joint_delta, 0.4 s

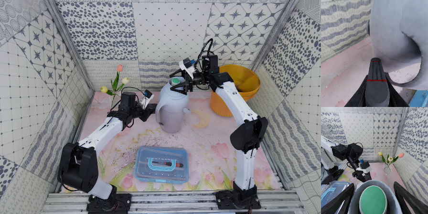R joints 17 120 129 -37 -68 -29, 439 1 372, 1 98 -18, 100 -1 1, 78. L joints -19 86 64 -12 20 16, 406 113 209, 61 -58 -54, -69 -72 0, 26. Camera -133 69 885, 63 -1 -77, -1 -100 0

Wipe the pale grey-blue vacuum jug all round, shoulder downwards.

R502506512470512482486 L502533419590505519487
